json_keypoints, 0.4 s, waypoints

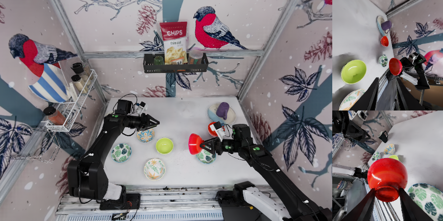R 212 -132 213, 31 84 -45, 57 -54 -61, 47. L 311 116 263, 17 -89 -43, -21 -45 87, 32. Camera -120 65 881, 65 -1 -76, -2 -100 -1
{"right": {"points": [175.2, -232.4, 267.6, 193.0, -113.9, 233.8, 231.3, -150.0, 192.9]}, "left": {"points": [290.4, 222.4, 313.9, 305.3, 103.9, 285.4, 316.3, 127.6, 240.3]}}

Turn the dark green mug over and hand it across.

{"right": {"points": [176.9, -229.3, 273.5, 190.3, -120.1, 217.1, 222.9, -157.5, 184.0]}, "left": {"points": [307.2, 256.5, 297.0, 332.0, 148.3, 244.6, 339.7, 181.4, 205.5]}}
